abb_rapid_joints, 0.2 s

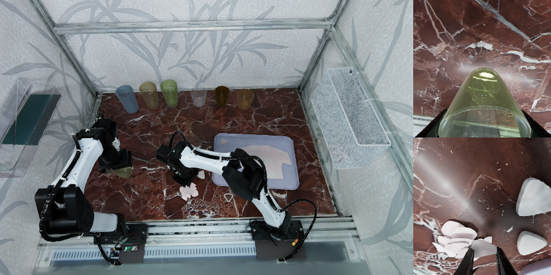R joints 60 125 98 -67 0 7, 203 41 40, -3 -6 -100, 79 -61 1, 26. L joints 2 81 63 -71 0 -12, 235 311 122, 0 0 -100, 23 -97 0, 72. Camera -132 -36 963, 51 0 -86, -2 -100 -1
T_ROB_R: MoveAbsJ [60.0,124.8,98.1,-66.7,0.3,7.5], vmax, fine, tool0;
T_ROB_R: g_MoveTo 25.8;
T_ROB_L: MoveAbsJ [1.9,81.4,63.0,-70.6,-0.1,-11.9], vmax, fine, tool0;
T_ROB_L: g_MoveTo 72.0;

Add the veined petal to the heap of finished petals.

T_ROB_R: MoveAbsJ [63.0,118.9,94.3,-66.0,0.5,5.2], vmax, fine, tool0;
T_ROB_R: g_MoveTo 15.4;
T_ROB_L: MoveAbsJ [1.9,80.5,62.1,-71.1,-0.1,-11.4], vmax, fine, tool0;
T_ROB_L: g_MoveTo 51.9;
